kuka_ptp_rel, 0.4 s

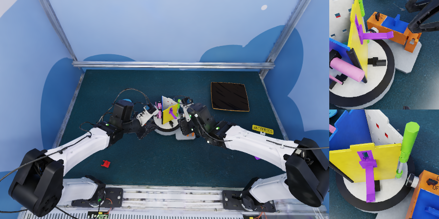R joints 46 82 48 -7 10 13, 307 -44 144, 65 39 -65, 47 -88 -6, 35. L joints -26 74 38 -5 27 20, 282 86 142, 41 -70 -58, -85 -52 2, 29. Camera -123 27 847, 57 2 -82, 2 -100 0

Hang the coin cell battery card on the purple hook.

R: PTP_REL {A1 -10.10, A2 -9.57, A3 -1.80, A4 -19.93, A5 -0.75, A6 19.09}
R: GRIP(58.1)
L: PTP_REL {A1 -0.73, A2 1.49, A3 -7.69, A4 15.10, A5 0.65, A6 -3.36}
L: GRIP(30.4)
